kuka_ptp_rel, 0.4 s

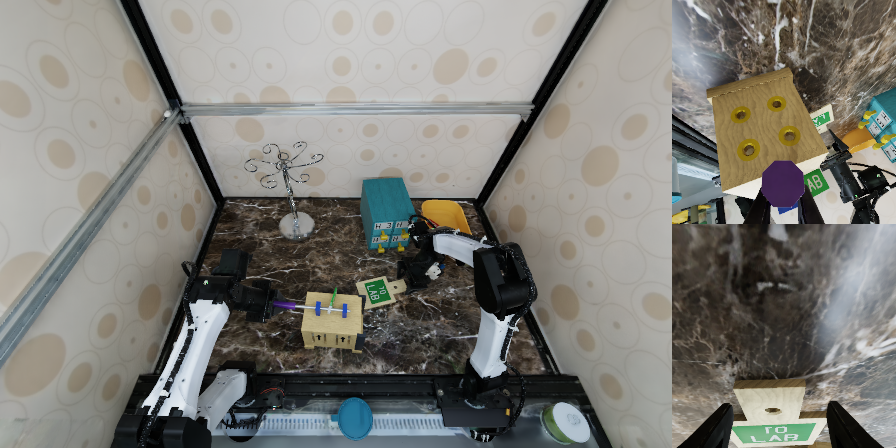R joints 14 113 74 -53 -18 90, 321 -168 25, -11 29 -95, -97 -26 3, 63. L joints -2 55 49 -67 33 -86, 179 209 172, 24 -55 -80, 94 -8 33, 17. Camera -137 68 883, 65 0 -76, 0 -100 1

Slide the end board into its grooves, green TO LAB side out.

R: PTP_REL {A1 0.11, A2 0.32, A3 -0.25, A4 0.66, A5 0.06, A6 0.04}
R: GRIP(61.8)
L: GRIP(0.0)
